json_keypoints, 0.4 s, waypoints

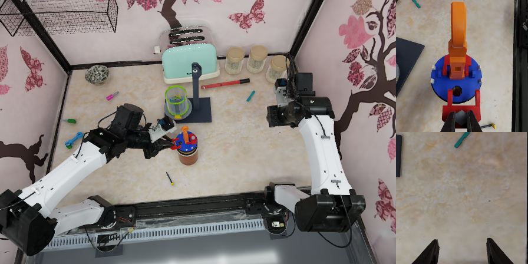R 257 -328 216, 43 0 -90, 2 -100 1, 53. L 204 52 186, 15 -73 -67, -97 -25 5, 11. Camera -133 -28 915, 45 -3 -89, -8 -100 -1
{"right": {"points": [205.4, -327.7, 324.0, 256.1, -291.0, 215.3, 257.4, -364.1, 215.8]}, "left": {"points": [185.7, 139.4, 266.6, 188.7, 48.4, 186.8, 218.9, 56.1, 185.3]}}

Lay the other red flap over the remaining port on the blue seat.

{"right": {"points": [205.5, -327.7, 324.0, 256.1, -291.0, 215.2, 257.3, -364.0, 215.7]}, "left": {"points": [188.8, 138.9, 272.3, 203.0, 48.1, 194.5, 222.3, 53.4, 194.4]}}
